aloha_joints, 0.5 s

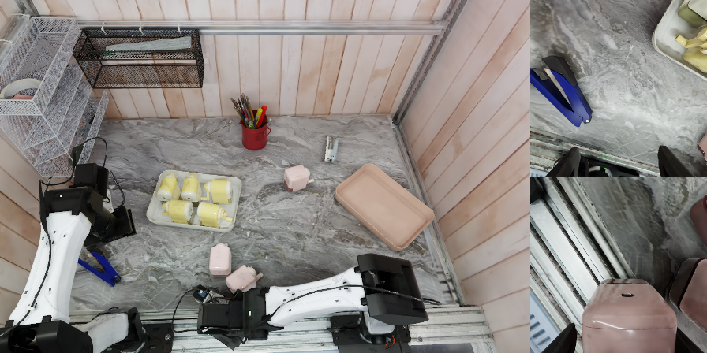R joints 90 98 63 -37 11 31, 31 57 56, 18 30 -94, 84 -54 -1, 72. L joints 5 68 65 -76 -2 -15, 217 330 168, 17 6 -98, 34 -94 0, 66. Camera -125 -12 932, 55 -3 -83, -4 -100 1
[0.082, 1.186, 1.134, -1.328, -0.038, -0.256, 0.70, 1.575, 1.712, 1.091, -0.654, 0.201, 0.540, 0.77]

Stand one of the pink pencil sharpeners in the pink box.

[0.082, 1.186, 1.134, -1.328, -0.038, -0.256, 0.71, 1.573, 1.716, 1.091, -0.653, 0.192, 0.535, 0.74]
